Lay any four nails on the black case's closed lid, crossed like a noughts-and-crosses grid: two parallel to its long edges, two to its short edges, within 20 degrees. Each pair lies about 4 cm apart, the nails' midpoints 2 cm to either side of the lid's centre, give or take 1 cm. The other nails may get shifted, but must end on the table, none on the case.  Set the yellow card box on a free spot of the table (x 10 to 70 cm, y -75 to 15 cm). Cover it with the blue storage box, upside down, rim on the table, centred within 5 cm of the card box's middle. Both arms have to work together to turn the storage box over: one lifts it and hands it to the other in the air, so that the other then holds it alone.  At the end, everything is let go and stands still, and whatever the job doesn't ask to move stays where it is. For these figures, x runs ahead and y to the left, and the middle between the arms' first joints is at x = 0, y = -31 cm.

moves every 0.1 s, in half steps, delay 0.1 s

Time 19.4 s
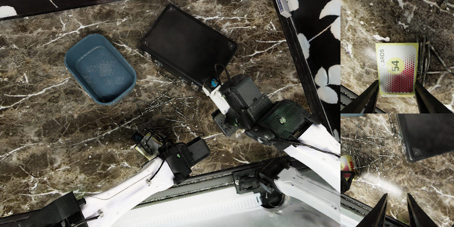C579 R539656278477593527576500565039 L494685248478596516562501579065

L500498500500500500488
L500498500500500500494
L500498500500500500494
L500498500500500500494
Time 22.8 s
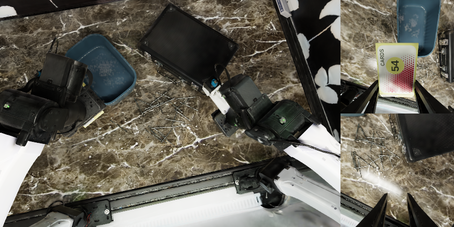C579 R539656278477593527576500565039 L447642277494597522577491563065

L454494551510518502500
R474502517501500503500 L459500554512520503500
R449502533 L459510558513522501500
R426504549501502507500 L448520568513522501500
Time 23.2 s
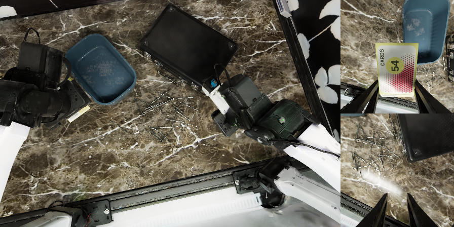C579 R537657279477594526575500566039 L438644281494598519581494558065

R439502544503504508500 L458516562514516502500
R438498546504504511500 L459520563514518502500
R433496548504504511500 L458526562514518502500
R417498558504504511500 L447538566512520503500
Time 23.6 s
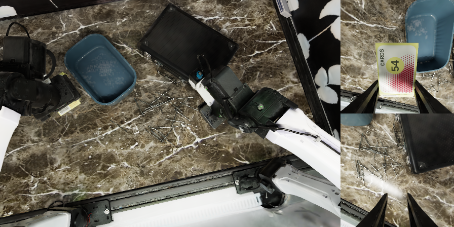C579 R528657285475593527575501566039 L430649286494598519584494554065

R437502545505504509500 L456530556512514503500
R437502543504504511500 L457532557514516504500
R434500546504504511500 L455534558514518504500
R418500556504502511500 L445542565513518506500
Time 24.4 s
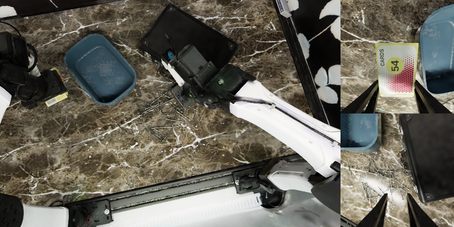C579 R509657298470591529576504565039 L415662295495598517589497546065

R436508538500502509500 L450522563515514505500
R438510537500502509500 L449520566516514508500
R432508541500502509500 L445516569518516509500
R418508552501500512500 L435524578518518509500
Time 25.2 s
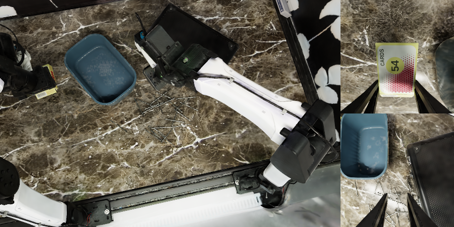C579 R489657311463588531575508565039 L399676304494599516593500537065

R439514535498500508500 L459530558516512508500
R440518534497500507500 L470518550515510505500
R440520534497500507500 L482504542517506506500
R427518543498500508500 L487498542519506507500
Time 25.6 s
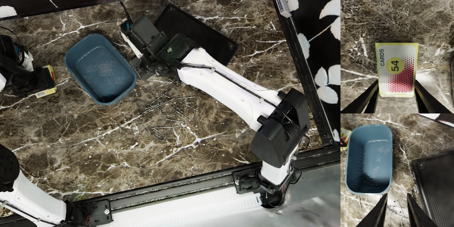C579 R479657318459585533575511566039 L395682306494599515594500534065

R443524531496500505500 L490500540517504506500
R457534522493500501500 L493504534515504505500
R466538515492502498500 L493508530514504504500
R468538516492502498500 L493510525512504503500
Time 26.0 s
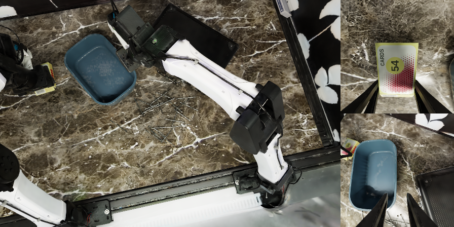C579 R470657324456583534574513566039 L395682308493598518594500533065

R473540511490500498500 L493512523510502502500
R476538509490500498500 L496512522510502502500
R481538507490500498500 L496512522510502502500
R485536504493500497500 L496510522510502502500
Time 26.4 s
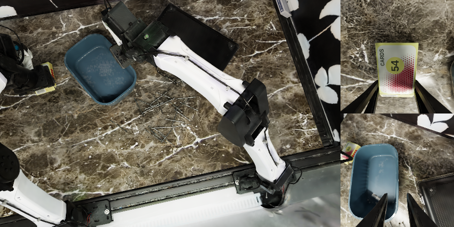C579 R466659327456583533574514566039 L395683308493598518594501533065

R485538504493500497500 L496508522510502502500
R488536503493500497500 L496508522510502502500
R491534500493500497500 L494512522510502502500
R495532497493500497500 L494516522510502502500
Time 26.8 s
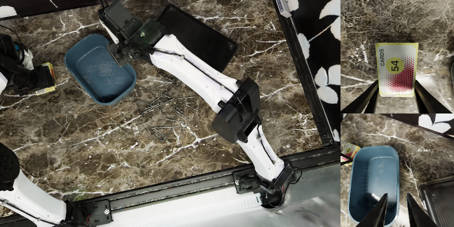C579 R464660328456584532574514566039 L394683308493598519594501533065

R497530496495500497500 L495514520508502502500
R495530497494502499500 L498510519508502502500
R495530497 L497510516506502501500
R496530498 L498510514506502501500
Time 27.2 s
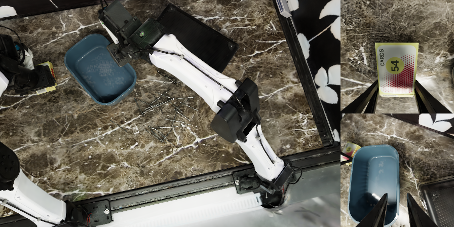C579 R464660327456584531574514565039 L394684309492598520594501533065

R496522500 L498508514506502501500
R497510501 L499508515506502501500
L499508513
R497496501 L500506509
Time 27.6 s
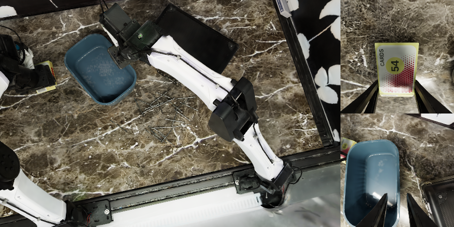C579 R464664327457586529575515565039 L394685310492597522594500533065

R499496502 L500504504
R499496502
hold
hold
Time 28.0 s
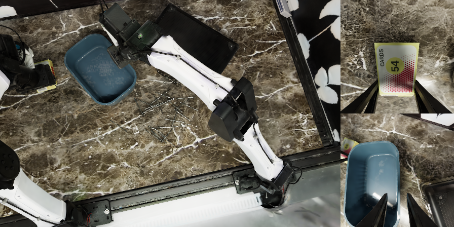C579 R464664327457585530575515565039 L394685311492597523595500532065

hold
L503502499500500500528
L501502498500500500528
L501500498500500500517
L498496499
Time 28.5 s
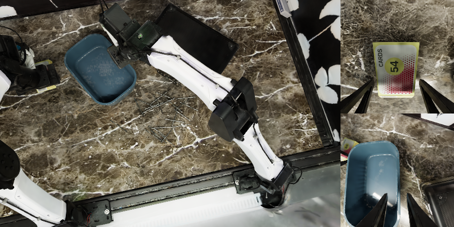C579 R464664327457585530575515565039 L394686311493597523595500532092

L498494499
L498494499
R498500499 L498466504505500503500
R496506498 L497436507513500506500
R495510497 L495406511521500508500
R494506499 L494404513521500508500
R494506499502498501500 L498388508527500508500
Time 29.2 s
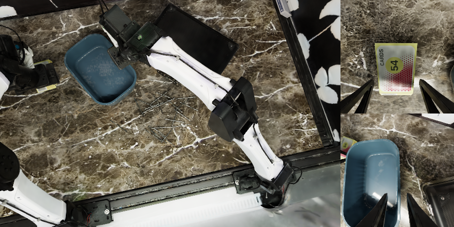C579 R464665327457586529575515565039 L394680312491596527595500532092

R493510501 L504386500530500507500
R493514501 L509392495529500505500
R495518502 L523396484537502497500
R495524502 L535402477546502491500
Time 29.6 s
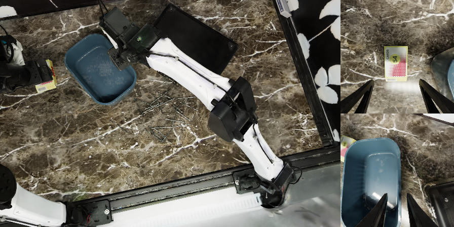C579 R463667327457585529574515565039 L395668311490592537595498531092

R497522501 L532428480537502491500
R497520501 L532420484543500489500
R494514504 L534414489550500488500
R494510504 L528430487540500490500
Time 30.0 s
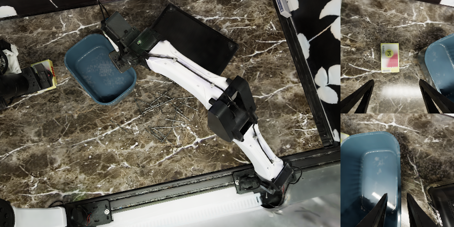C579 R463671326457586529575515565039 L402662304496586550595487529092

R495510502 L530418488544500487500
R495514502 L534410489551500486500
R497512501 L530430488541500488500
R496508503 L535420483544502486500
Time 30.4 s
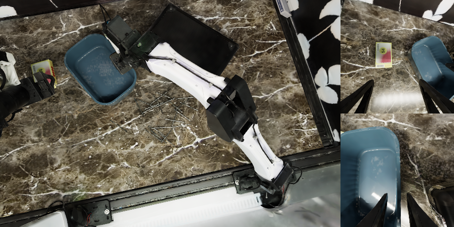C579 R463674326458586529575515565039 L407656298502578563594477526092

R496506503 L538410485550504484500
R496504503 L531428486540504486500
R497506501 L537418482543504485500
R496504503 L540412481546506482500
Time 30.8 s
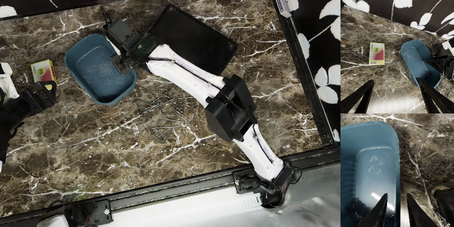C579 R463676326457586529574515565039 L412648295508566574592466520092

R496504503 L534430480538504485500
R496502503 L534424480540506486500
R496500503 L532424484540506486500
R497504501 L534432479537506487500
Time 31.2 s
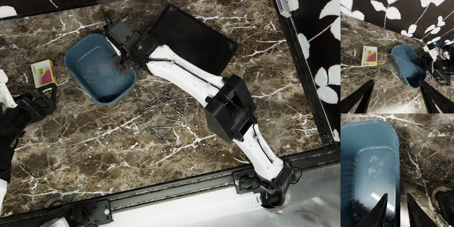C579 R463676326457585529574515565039 L418643290515554583589456513092

R497504501 L524438487531504490500
R499504502 L521438492528504491500
L519446493526504492500
L519450489526504492500
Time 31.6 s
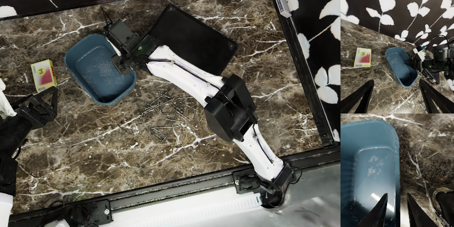C579 R463677327457585529574515565039 L421638288519546587586450508092

R500504500 L517450488525504494500
L514450489522504495500
R500504500 L513452491521504497500
L513456491521502497500
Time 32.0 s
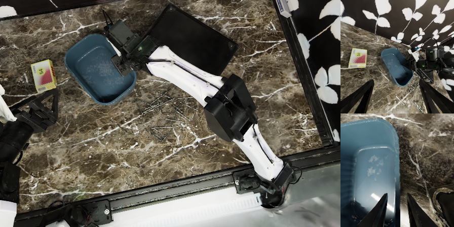C579 R463677326457585529574515565039 L424635286521540589584447504092

L513458491521502497500
L510460494519502498500
L505462498518502500500
L504466500515502501500
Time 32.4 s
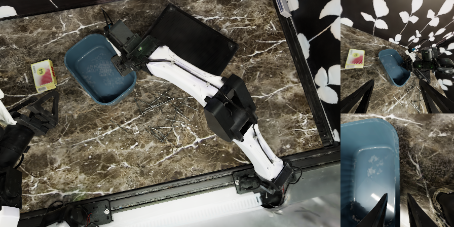C579 R463677327457585529574515565039 L425634285523536590583445501092

L503470499513502501500
L503470499513500501500
L503470499513500501500
L501474498512500503500
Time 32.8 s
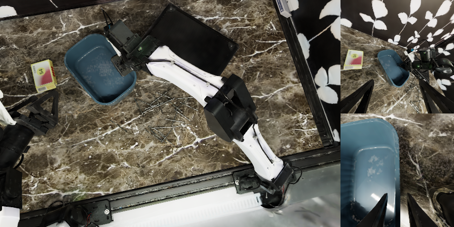C579 R463677327457585529574515565039 L425632285523534591583444500092

L500482500508500502500
L500492500
hold
hold
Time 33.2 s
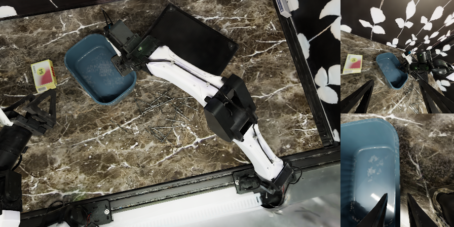C579 R463677327457585529574515565039 L425629285523530592583445497092

hold
R500502500500500500460
R500502500500500500460
R500500500500500500483
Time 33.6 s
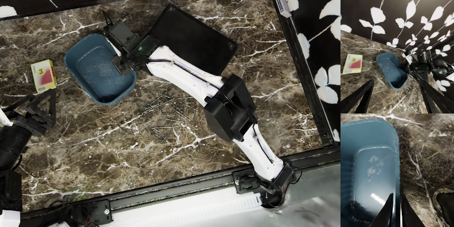C579 R463677327457585530574515565005 L425630285523531592583445498092

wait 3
R499472502503500504496
R496440503507500508496
R496412505512500512496
R496410505512500512496
R496382503514500518496
R499362502517500521496
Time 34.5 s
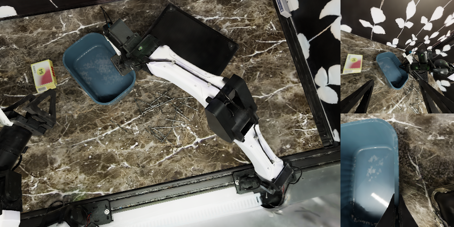C579 R462674327455584531574515566005 L425630285523531592583445498092

R502350501518500522496
R502376501515500520496
R509380500517498526496
R520386496518494533496
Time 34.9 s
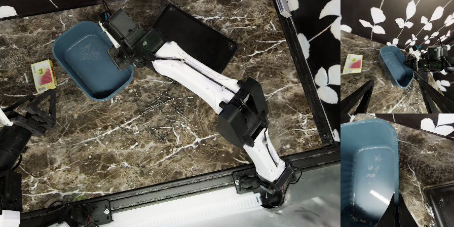C579 R463660327449578536572517567005 L425629285523531592583445498092

R521390499517494535496
R523380507521490545496 L531502495498508495500
R528374515525488556496 L561500489498514490500
R527394517522490548496 L558500490498512490500
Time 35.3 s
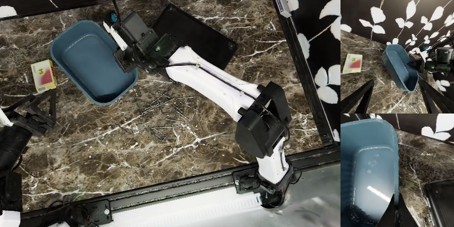C579 R468654323439571535567523570005 L428629284526530592583444496092

R530406516524488551496 L565500489497514488500
R531414510527486555496 L567502490496512485500
R528426502524486547496 L555506491495510487500
R526424501525486550496 L556502489495510487500
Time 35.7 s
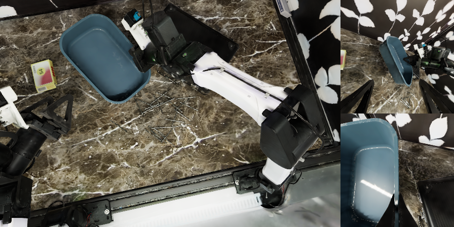C579 R476654322428560535561530573005 L441629282537529588578439488092

R524416509529486551496 L550498493497508488500
R533422505527486550496 L554500492497508488500
R521420508524490542496 L537500496498506490500
R514418507523490540496 L527496499499502493500
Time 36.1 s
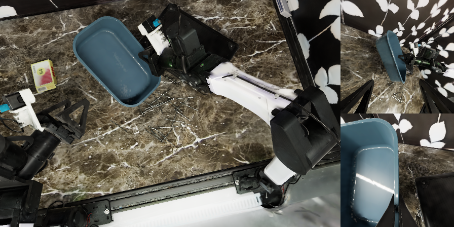C579 R482655323419547535554535577005 L449630279544529585573434485092

R512418503522490537496 L523492502503502495500
R517426501521490534496 L529492500503504495500
R516430499519492531496 L524490500504502495500
R518432504518494528496 L520490500504502495500
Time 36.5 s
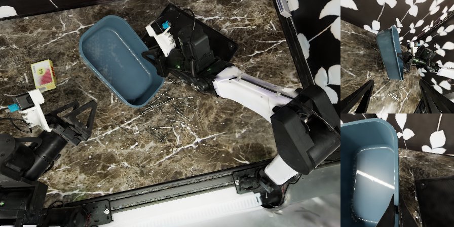C579 R484654322414537534547536581005 L453630279547529583571432484092

R517432501516496527496 L517490501504502495500
R515434501514496527496 L516490503504502495500
R518438500515496525496 L519490502504502495500
R514438502514496522496 L516492503
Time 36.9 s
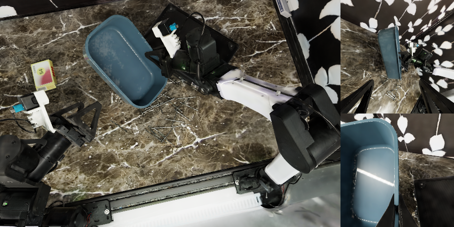C579 R486653322411531533544537582005 L456630278549528582569430483092

R512438503513496519496 L509492504
R507438503512498517496 L502492505
R505444503510498516496 L500490504
R506448501507500512496 L502490505
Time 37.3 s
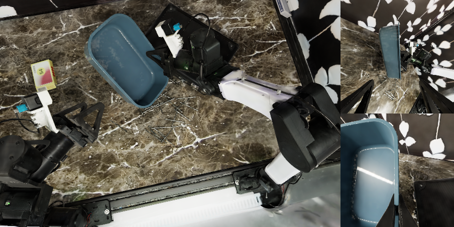C579 R487652322410527533541537583005 L457630278550528582569430483092

R508450502507500512496 L502492505
R507456503506500510496 L502492505
R505468503506500507496 L501496503
R502488501
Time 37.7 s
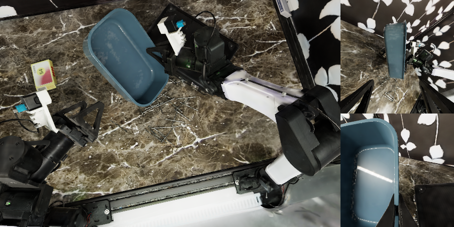C579 R488646323408521534539536585005 L457629279549526583569430481092

hold
R498506499
R500506500
R500506500
R500506500
R500506500
R500506500
R500504500
R500506500
R500506500
R502506501 L513508524501502498500
R502504501 L525514550503504499500
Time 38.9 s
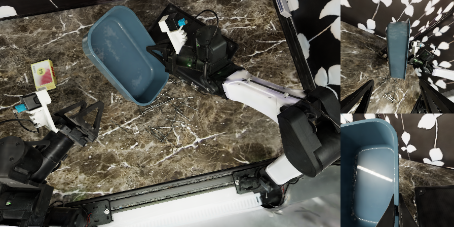C579 R488645323408521534539536585005 L457629279549526583569430481092

R500504500 L534516569506504496500
R500504500 L533510575511504496500
R500504500 L520488556515500496500
L519462549521498497500
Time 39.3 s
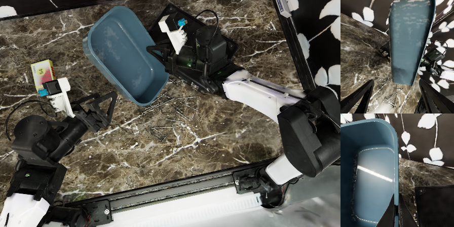C579 R488645323408521533539536585005 L463639288553530579568429482092

L519458549519498498500
L521466550514498498500
L516470545512498499500
L513470539512496499500
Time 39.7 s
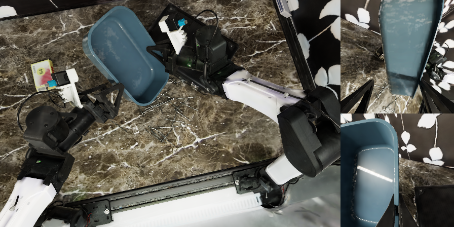C579 R488645323408521534539536584005 L467638294553527580567429479092

L512470535512496499500
L510472531510496498500
L507472528510498498500
L505472527510498498500
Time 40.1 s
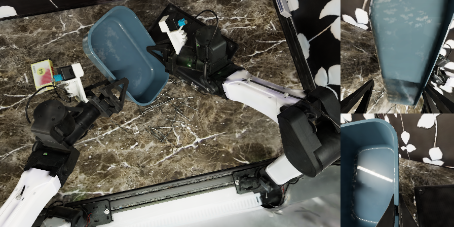C579 R488645323408521534540536584005 L469639297553527581568429479092

L507472528510498498500
L510474527508498497500
L506474525507498499500
L504472520507498499500
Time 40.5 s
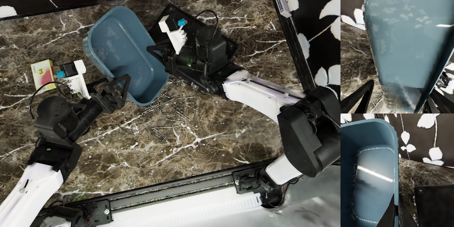C579 R488645323408521534540536584005 L470639299553526581567429479092

L501472516507498499500
L500474513507498499500
L499476513507498499500
L499476513507498499500
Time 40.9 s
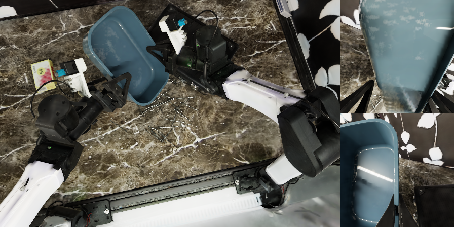C579 R488645323408521534540536584005 L470638300552526581568430479092

L499480511505500498500
L499488506
L499496502
hold
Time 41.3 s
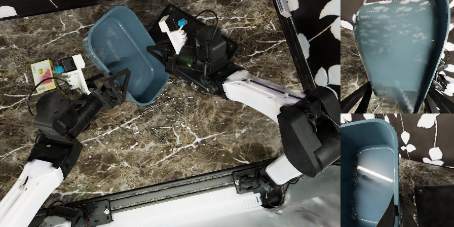C579 R488645323408521534540536584005 L470635301552523582567430477092

hold
L500502500500500500494
L500502500500500500494
L500502500500500500488
L500502500500500500488
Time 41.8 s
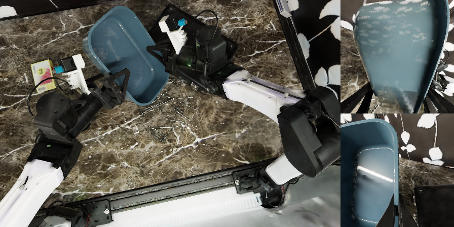C579 R488645323408521534540536584005 L470635301552523582567430477083

L500502500500500500488
L500502500500500500488
L501500498500500500488
L502498496500502500488
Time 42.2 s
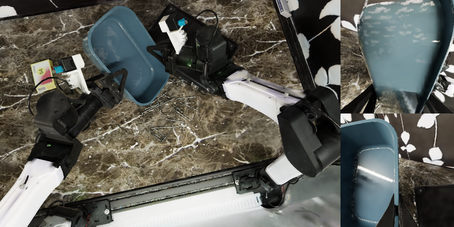C579 R488645323408521534540536584005 L470636302551524582568430478066

L502496496500502500488
L502496496500502500494
L502496496500502500494
L502498496500502500494
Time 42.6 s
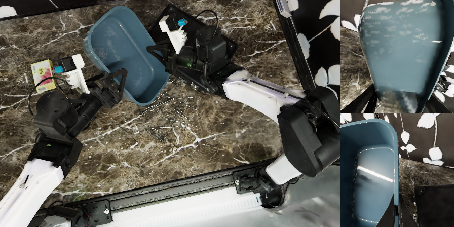C579 R488645323408521534540536584005 L470636302551524582568430478066

L502496496500502500504
L502498496
L502498496
L502498496
L502498496
L504498497
L504498497
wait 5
R501500503500500500526
R501500503500500500526
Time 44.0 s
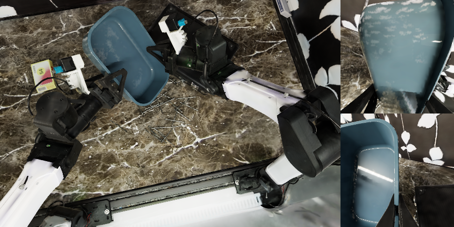C579 R488645323408521533539536584011 L470636301552524582567430478066

R499500502500500500518
L495492506504496500500
L491490509506494501500
L491490509506494501500
